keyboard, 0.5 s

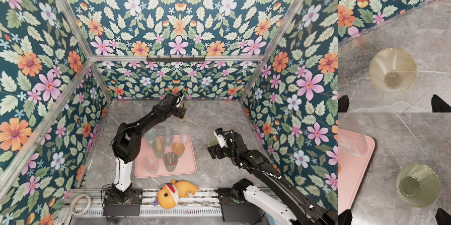R 267 729 345, -24 76 60, 93 -1 37, 92. L 61 700 604, 41 65 64, 84 0 -54, 93. Camera 888, 0 78 63, 100 0 0

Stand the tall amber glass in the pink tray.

R> d21 f5 w8 e4
